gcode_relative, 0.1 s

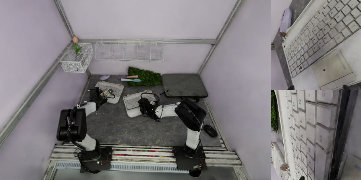R 356 -7 49, 73 24 -64, -60 -22 -77, 24. L 419 311 102, 78 0 -62, -53 -52 -67, 50. Camera -139 49 858, 63 -1 -78, -2 -100 0

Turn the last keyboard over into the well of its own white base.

T1 G91 G1 X6.1 Y2.1 Z3.0 A0.2 B0.4 C0.0 S29.0
T2 G91 G1 X0.0 Y0.0 Z0.0 A0.0 B0.0 C0.0 S50.0
